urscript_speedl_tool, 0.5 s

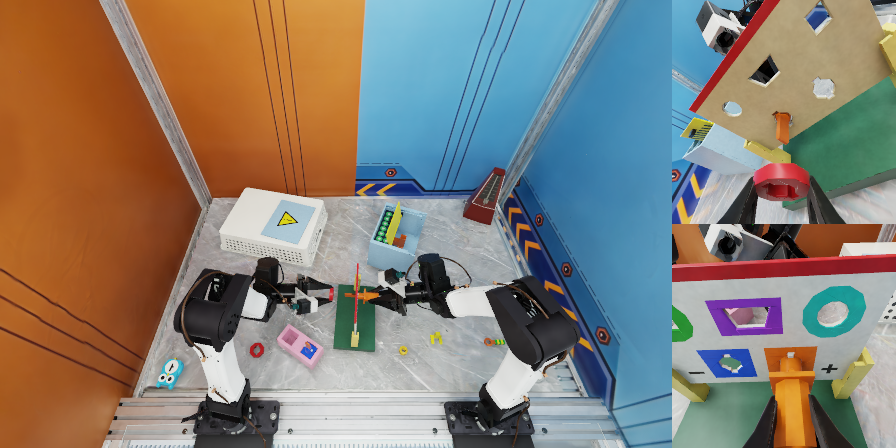R 103 809 407, -94 33 7, 8 1 100, 24. L -27 808 417, 99 15 7, -6 71 -70, 37. Camera 900, 0 77 64, 100 0 0

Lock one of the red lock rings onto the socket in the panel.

speedl(in_tool([0.010, -0.001, 0.026, 0.00, 0.00, 0.00]), a=5) # right
rq_move(255) # right
speedl(in_tool([-0.001, 0.000, -0.002, 0.00, 0.00, 0.01]), a=5) # left
rq_move(255) # left
